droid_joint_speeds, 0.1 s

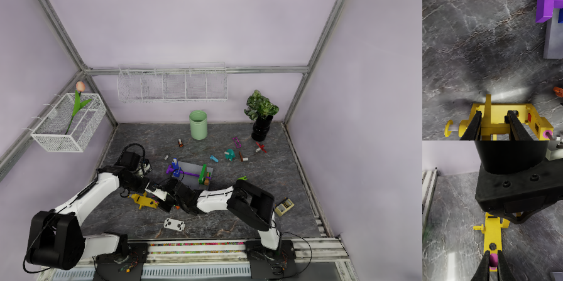R joints 65 112 61 23 -9 -3, 198 188 98, 23 86 -46, 96 -27 -1, 11. L joints -9 75 48 -48 1 5, 258 256 79, 24 -8 -97, -25 -97 1, 27. Camera -117 -55 878, 63 -1 -77, -2 -100 0

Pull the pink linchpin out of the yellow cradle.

[0.00, 0.02, 0.00, 0.01, 0.00, 0.00, 0.95, 0.01, 0.00, 0.00, 0.00, 0.03, 0.01, 1.00]
